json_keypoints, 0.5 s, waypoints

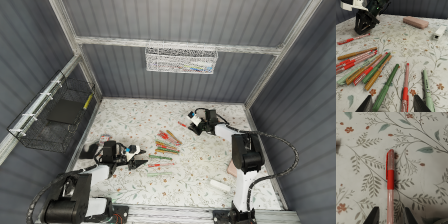R 500 -122 36, 44 59 -68, 83 -56 4, 29. L 252 150 97, 30 -92 -25, -95 -31 1, 51. Camera -69 31 871, 63 0 -77, 4 -100 2
{"right": {"points": [447.3, -192.0, 118.2, 479.2, -107.6, 35.3, 519.9, -135.4, 37.4]}, "left": {"points": [216.7, 260.5, 126.4, 218.4, 138.8, 97.1, 286.0, 160.6, 96.7]}}

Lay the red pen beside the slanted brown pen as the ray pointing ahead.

{"right": {"points": [447.1, -195.1, 88.0, 473.9, -112.3, 1.8, 514.5, -140.6, 1.4]}, "left": {"points": [216.7, 260.3, 126.2, 218.7, 138.8, 96.9, 285.6, 160.3, 96.5]}}
